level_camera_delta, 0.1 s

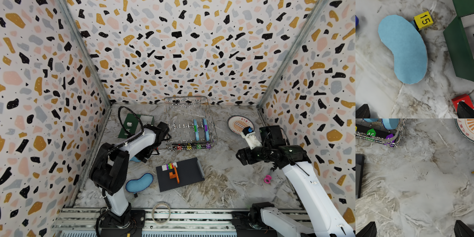R 328 659 346, -16 87 46, 94 0 33, 82. L -178 775 415, -46 87 18, 35 -1 94, 90. Camera 870, 1 77 64, 100 -2 0

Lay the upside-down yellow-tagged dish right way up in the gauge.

R500500500500500500499 L500502501500500500501
